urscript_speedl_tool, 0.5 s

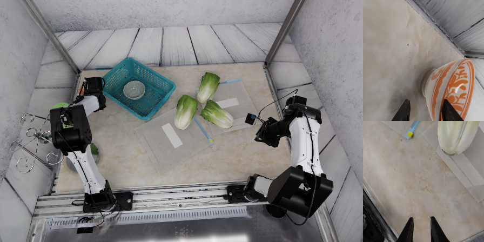R 319 747 316, -30 94 14, 44 0 90, 23. L -468 864 570, -54 72 44, -37 -67 65, 36. Camera 912, 0 89 46, 100 0 0

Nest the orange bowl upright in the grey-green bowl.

speedl(in_tool([0.000, 0.000, 0.000, 0.00, 0.00, 0.00]), a=5) # right
rq_move(192) # right
speedl(in_tool([0.000, 0.000, -0.001, 0.01, 0.00, 0.00]), a=5) # left
rq_move(159) # left
